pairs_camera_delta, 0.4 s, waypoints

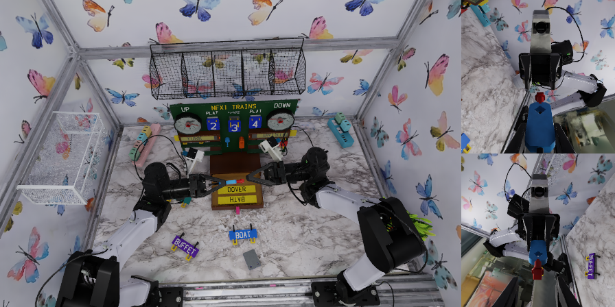R 62 70 767, -99 10 -10, -8 18 98, 39. L -28 88 759, 99 -11 9, 7 -19 -98, 26. Camera 945, -2 -57 -82

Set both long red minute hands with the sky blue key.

R: position x=+5 y=+5 z=+1 rotation rx=-1.3 ry=+0.3 rz=-0.3 grip=+1 | L: rotation rx=+0.0 ry=+0.0 rz=+0.0 grip=-12
